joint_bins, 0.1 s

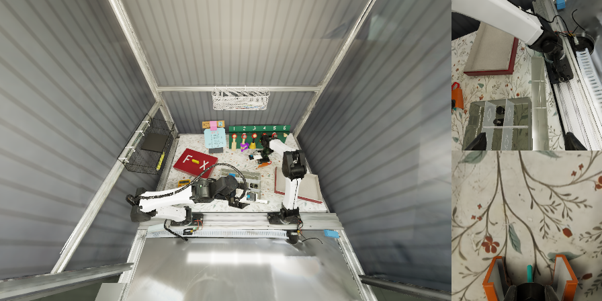R joints 8 121 93 -61 -10 -91, 395 -212 38, -1 18 -98, 99 16 2, 20. L joints -80 66 66 -35 4 26, 51 -50 271, 7 -81 -58, -94 15 -32, 62. Camera -147 49 897, 61 1 -79, -1 -100 -2

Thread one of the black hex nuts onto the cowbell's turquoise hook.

128 128 128 128 128 128 0 128 128 128 128 128 128 168
